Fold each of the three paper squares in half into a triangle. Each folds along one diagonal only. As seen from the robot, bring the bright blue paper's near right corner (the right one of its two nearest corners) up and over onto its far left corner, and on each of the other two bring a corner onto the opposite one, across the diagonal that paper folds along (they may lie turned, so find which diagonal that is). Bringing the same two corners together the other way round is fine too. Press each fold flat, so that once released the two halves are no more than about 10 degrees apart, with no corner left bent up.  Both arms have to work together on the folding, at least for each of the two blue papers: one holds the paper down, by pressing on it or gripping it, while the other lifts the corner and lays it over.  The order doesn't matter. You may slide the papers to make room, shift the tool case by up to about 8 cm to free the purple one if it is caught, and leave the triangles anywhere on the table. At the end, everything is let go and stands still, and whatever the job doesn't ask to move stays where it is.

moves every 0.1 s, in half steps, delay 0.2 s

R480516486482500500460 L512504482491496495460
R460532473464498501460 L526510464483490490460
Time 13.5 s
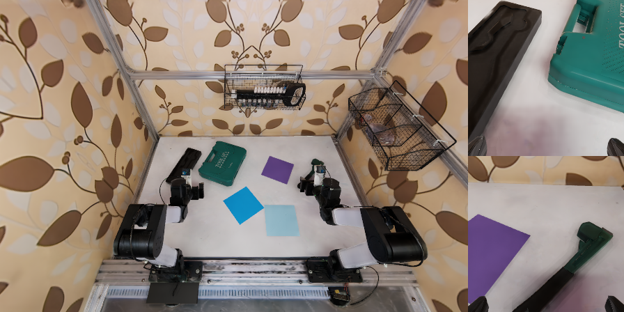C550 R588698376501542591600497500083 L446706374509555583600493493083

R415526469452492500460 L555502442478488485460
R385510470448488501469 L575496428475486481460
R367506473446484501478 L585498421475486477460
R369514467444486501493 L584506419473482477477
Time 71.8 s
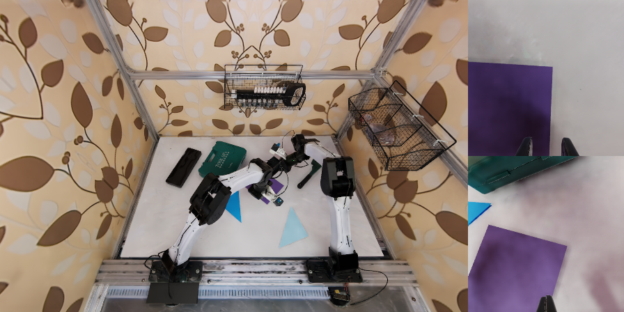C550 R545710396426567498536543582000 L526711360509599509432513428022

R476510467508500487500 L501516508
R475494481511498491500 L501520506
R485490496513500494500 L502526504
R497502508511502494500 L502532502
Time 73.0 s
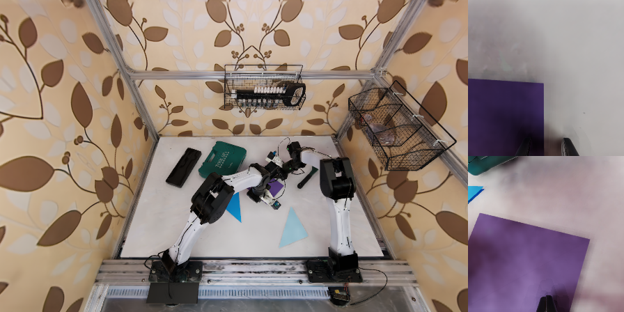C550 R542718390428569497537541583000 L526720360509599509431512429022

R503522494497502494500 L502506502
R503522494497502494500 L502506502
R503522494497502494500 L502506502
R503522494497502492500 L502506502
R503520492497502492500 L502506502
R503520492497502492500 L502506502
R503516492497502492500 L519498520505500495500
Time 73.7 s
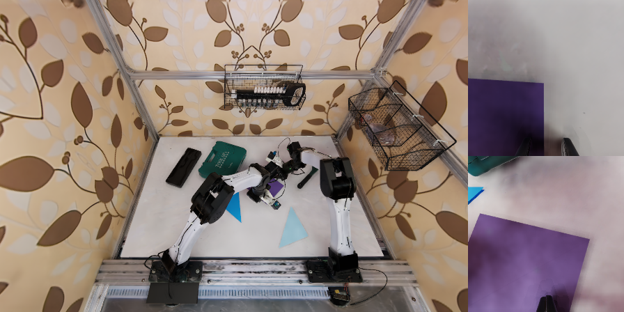C550 R542718390427569498537542583000 L526720360509599509431512429022

R503512492497500492500 L535488540511498489500
R503512492499500492500 L538486544513498488500
R503512494499500492500 L533484538513498488500
R503512494499500492500 L524486527511498491500
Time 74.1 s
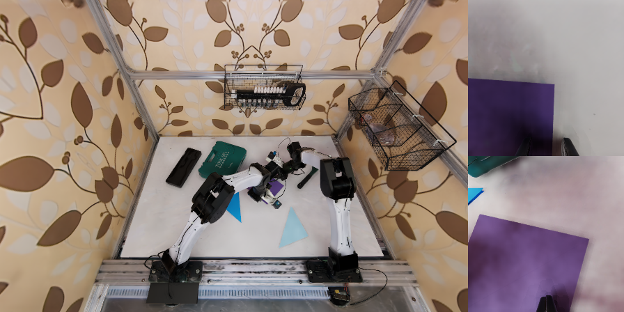C550 R542718390427569498537542583000 L528720362511599510431515429022

R503512494499500492500 L521486525511498491500
R503512494499500492500 L519480524509498493500
R503512494499500492500 L519476522509498493500
R503512494499500492500 L521468521509498493500
R503512494499500492500 L523458521507498495500
R503512494499500492500 L525452521509498493500
R503512494499500492500 L527450521509498493500
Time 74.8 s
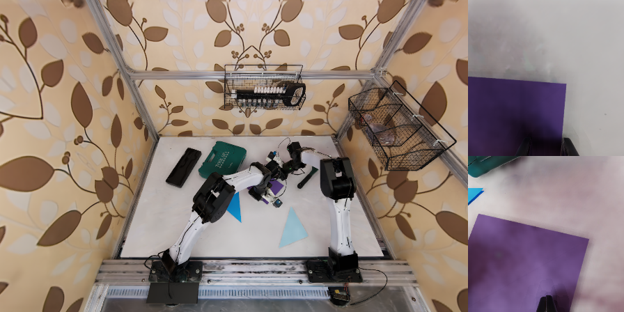C550 R542718390427569498537542583000 L528718362510599509431514429022

R503512494499500492500 L536454526513498490500
R503512494499500492500 L544450531515498488500
R503512494499500492500 L544452529520498481500
R503512494499500492500 L540456525525498477500
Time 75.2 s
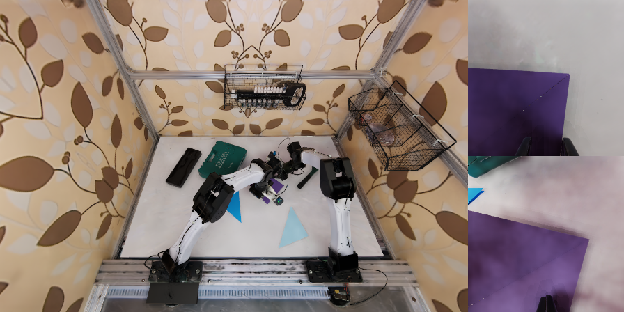C550 R542718390427569498537542583000 L530713363511599510431515429022

R503512494499500492500 L519456510534498469500
R503512494499500492500 L506440499543500458500
R503512494499500492500 L489426511548500453500
R503512494499500492500 L486420534554500449500
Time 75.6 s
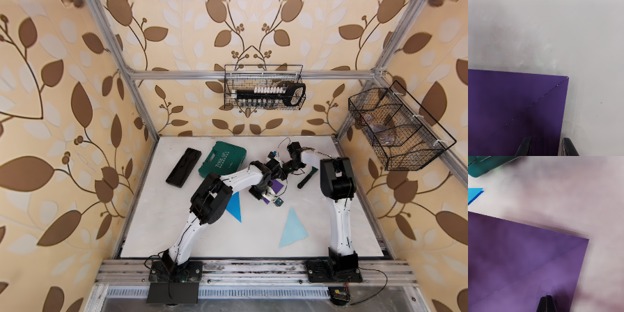C550 R542718390427569498537542583000 L526716360516598514432521430022

R503512494499500492500 L501434556556502448500
R503512494499500492500 L502452564554500451500
R503512494499500492500 L503464568551502455500
R503512494499500492500 L501468566549504455500
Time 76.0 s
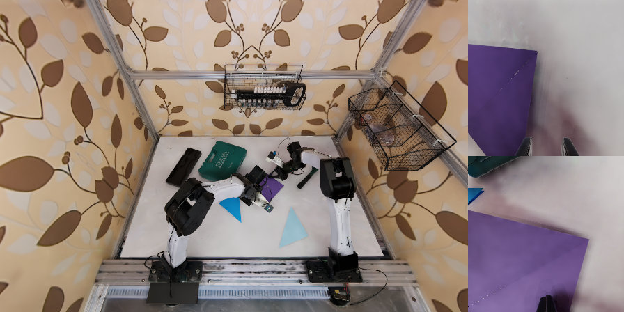C550 R542718390427569498537542583000 L519713360532589531438545435022

R503512494499500492500 L504468566543502460500
R503512494499500492500 L512468565540500465500
R503512494499500492500 L535470554531498474500
R503512494499500492500 L543486539518498484500
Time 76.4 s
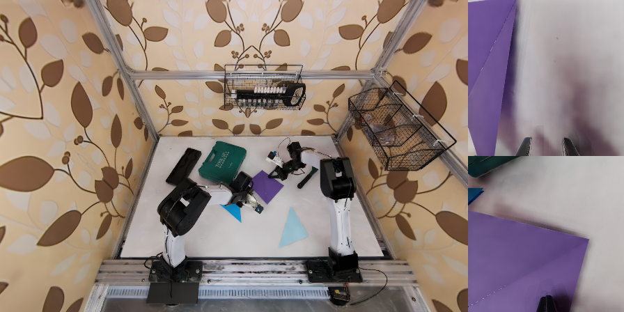C550 R542718390427569498537542583000 L514718366542580543445561442022

R503512494499500492500 L556486525509496493500
R503512494499500492500 L567470520504494498500
R503512494499500492500 L587458515502494498500
R503512494499500492500 L597450514504494498500
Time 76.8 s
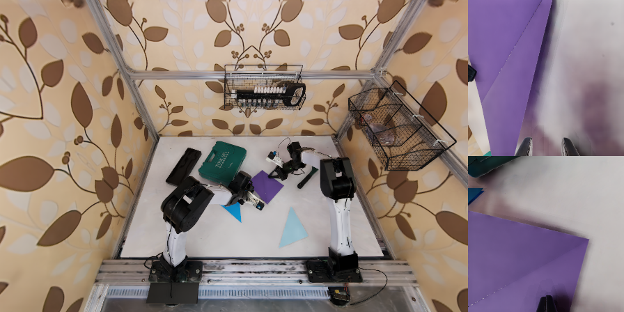C550 R542718390427569498537542583000 L521717370546576547448565445022

R503512494499500492500 L603458517504492498500
R503512494499500492500 L603470517504492498500
R504496481495498491500 L596484522504494498500
R506480469491494491500 L588490523505494495500
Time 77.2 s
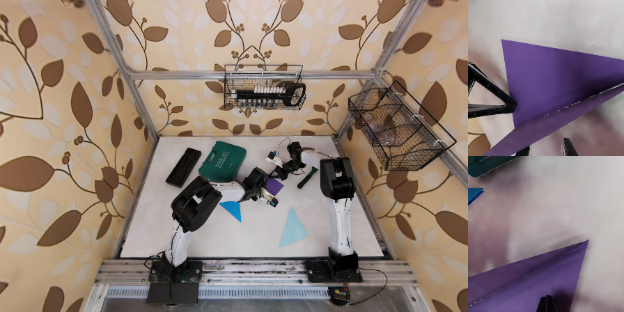C550 R542718390427569498537542583000 L536711371547574548448567447022

R528474484491494491500 L564500524505494495500
R550470498489494493500 L556508525507494491500
R562460514492496497500 L541522521507496491500
R569460531 L531524518507494491500
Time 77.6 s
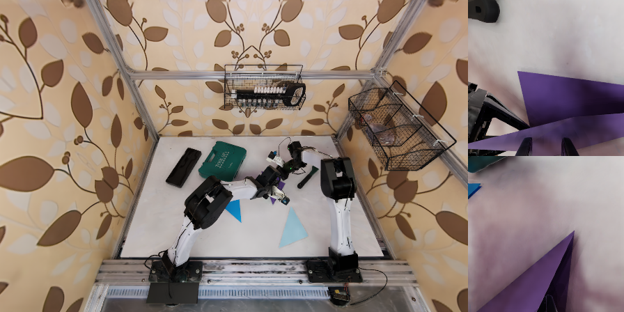C550 R544716389430571496538542583000 L546713374547574547447567447022

R558468531498502500500 L522516513507496491500
R540474527500502502500 L517522510505496495500
R517484508 L513522504504496498500
R504492501 L508522501
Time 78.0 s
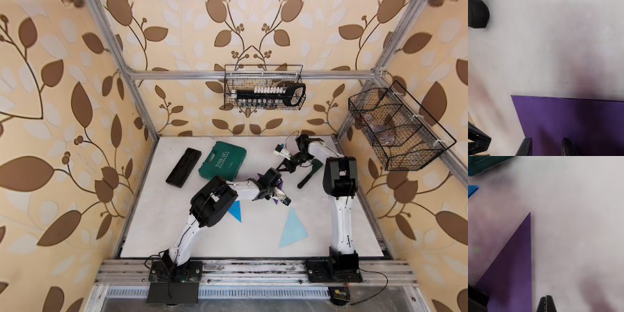C550 R555711397430572499540540582000 L548717375549572549449569448022

R502496498 L506522499
R502496498 L504522499
L504522498
R500496500 L504522498
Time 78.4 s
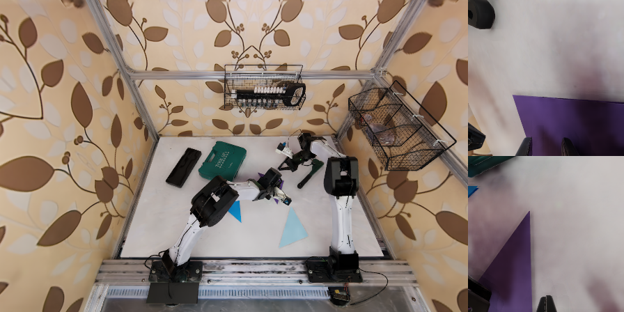C550 R555710397430572498540541582000 L549717376549572549450570449022

R500496502 L502522498
R498496502 L501522496
R498496500 L499522496
R498496500 L499522494
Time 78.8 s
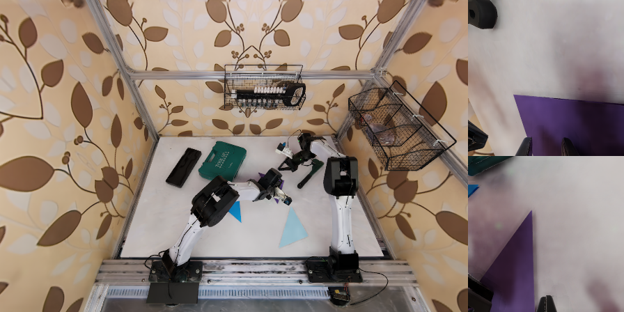C550 R555710397430572497539541583000 L549717376549571551451571450022

R498496500 L499522494
R498496500 L497522494497498504500
R498496500 L497522494496498502500
L497522494494498503500
L497522494494498503500
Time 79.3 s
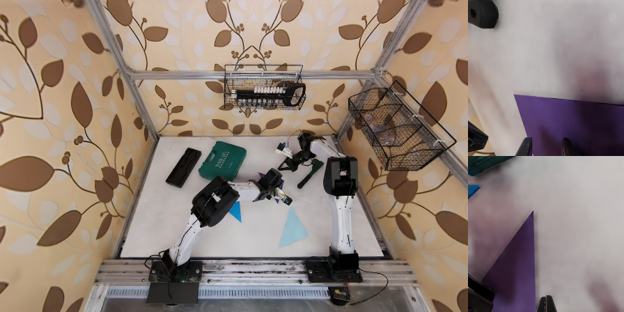C550 R555710397430571497539541583000 L549717376549570551451571450022

L497522494495498505500
R500498500502500500540 L493508491495498507540
R500498500502500500540 L488494487493498509540
R500498500502500500540 L479480479491500509540
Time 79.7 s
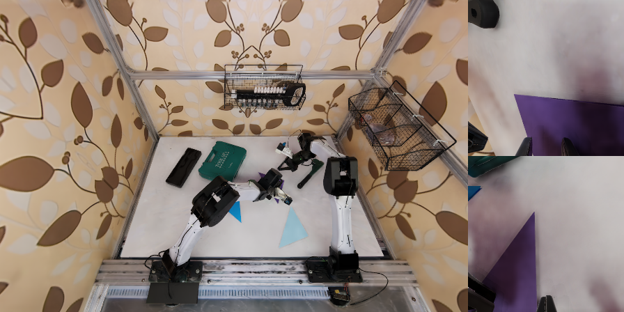C550 R554710397430571497538541582014 L550715377551568553453573451041

R500500500502500500540 L469472466489500511532
R509486491502502500540 L447466463486498514522
R516476482502502500526 L429462463486494514507
R533452461502504500510 L397438471489488509500
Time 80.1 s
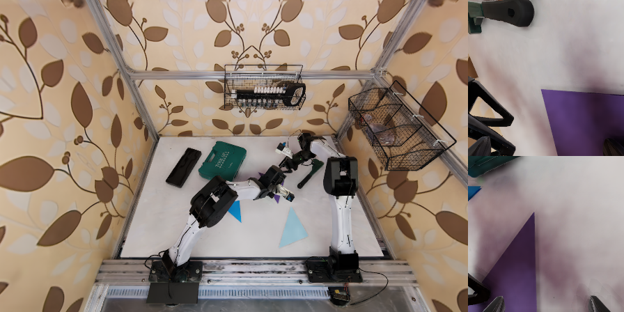C550 R555711396430571496538543582085 L548710376549569552452572450092

R551420455508508499500 L379406481495484505500
R559412454510510499500 L377382502501480496500
R555420457512510498500 L389374516509480489500
R543448460508506499500 L415400511511484489500
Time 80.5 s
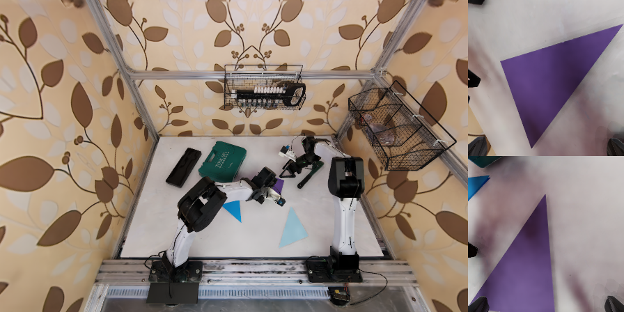C550 R560706389430571498541543580091 L532706371541577550450564442092

R533472461502504500500 L430432501507488491500
R521482475 L454452500505492493500
R516484480502502500500 L468456502505494493500
R508480487 L487452506507496491500
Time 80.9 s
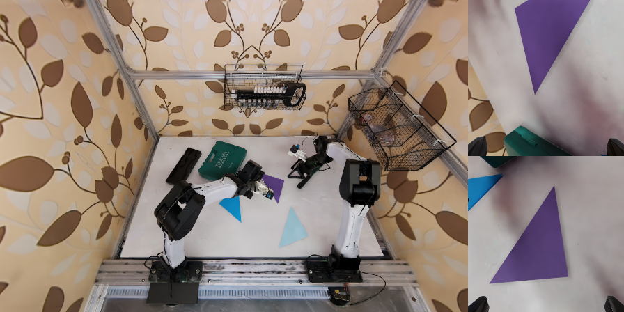C550 R566701384430571501544542579091 L519699372538575554455566439092

R505478491 L495448505509498491500
R504476498 L497446506509498491500
R504478498 L499446506509498489500
R504478498 L499446506509498489500
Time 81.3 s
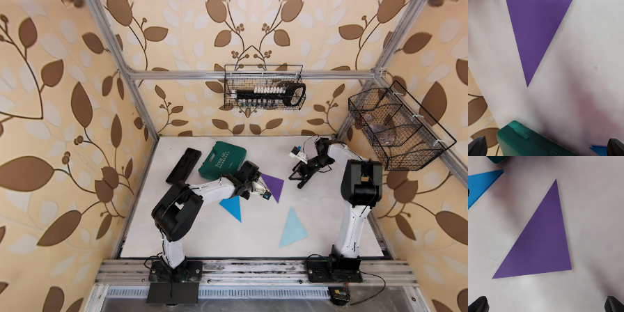C550 R567701383430571501544543579091 L518700372537576553455565439092

R504478498 L499446506509498489500
R504480498 L499452506509498491500
R504488499 L501470504505500493500
L500492502
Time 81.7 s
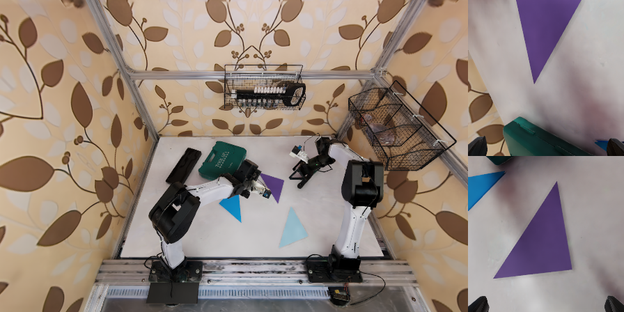C550 R567698383430571503545540580091 L518693373539572557458569441092

R499504496
R499506496 L502504500
R499506496 L502504500
hold
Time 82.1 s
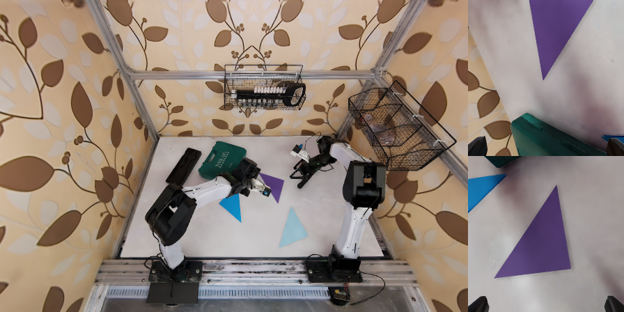C550 R567698382430571503545540580091 L517693373540572557459569441092

hold
hold
hold
hold
hold
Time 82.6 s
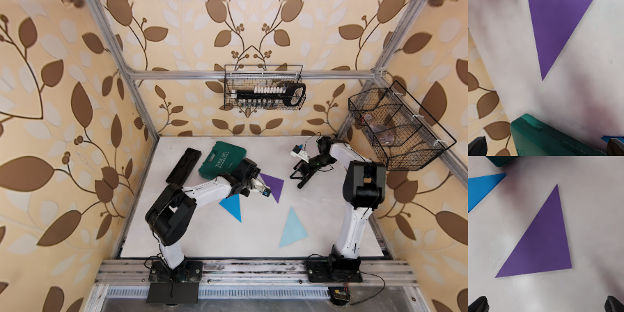C550 R567698382430571503545541580091 L517693373540572557459569441092

hold
hold
hold
hold
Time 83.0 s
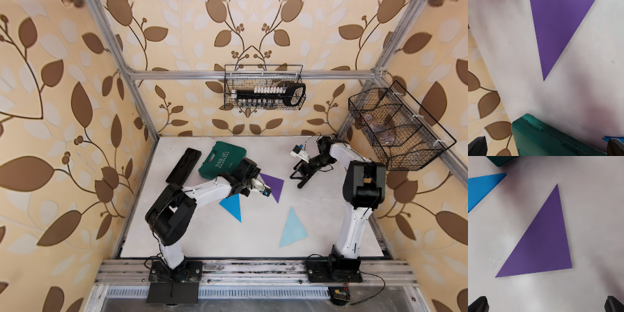C550 R567698382430571503545541580091 L518693373540572557459570441092

hold
hold
hold
hold
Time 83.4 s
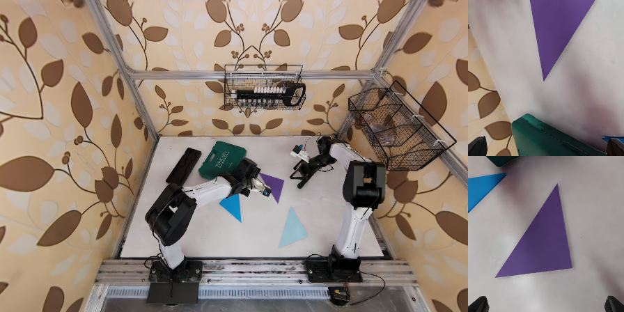C550 R567698382430571503545541580091 L518693373540572557459570441092

hold
hold
hold
hold
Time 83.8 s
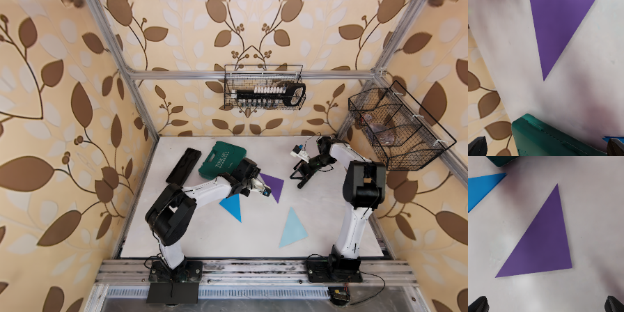C550 R567698382430571503545541580091 L518693373540572557459570441092

done
